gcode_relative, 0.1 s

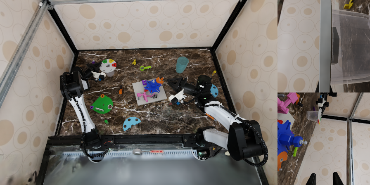R 292 -126 210, 51 84 -17, -1 21 98, 27. L 532 327 94, 75 -66 -1, -2 -1 -100, 4. Camera -150 43 923, 47 1 -88, -2 -100 -2

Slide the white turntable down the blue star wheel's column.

T1 G91 G1 X2.0 Y4.9 Z0.8 A-0.4 B-0.6 C-3.5 S37.9
T2 G91 G1 X-1.2 Y-1.8 Z6.6 A0.0 B0.9 C0.3 S0.0
